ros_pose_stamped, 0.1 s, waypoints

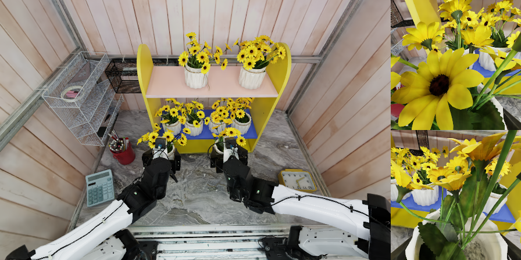R 308 -63 252, 98 6 -21, 8 -99 9, 88. L 310 176 238, 96 1 -28, -1 -100 -9, 90. Camera -50 61 802, 63 -1 -77, -2 -100 0
right_pose: {position: {x: 0.3080, y: -0.0629, z: 0.2524}, orientation: {x: 0.776, y: 0.060, z: 0.627, w: 0.009}}
right_gripper: {position: 0.0879}
left_pose: {position: {x: 0.3096, y: 0.1764, z: 0.2378}, orientation: {x: -0.801, y: 0.031, z: -0.598, w: 0.030}}
left_gripper: {position: 0.0897}

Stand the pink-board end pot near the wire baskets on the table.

right_pose: {position: {x: 0.3155, y: -0.0593, z: 0.2394}, orientation: {x: 0.756, y: 0.041, z: 0.653, w: -0.027}}
right_gripper: {position: 0.0466}
left_pose: {position: {x: 0.3174, y: 0.1790, z: 0.2309}, orientation: {x: -0.773, y: 0.006, z: -0.635, w: -0.001}}
left_gripper: {position: 0.0493}
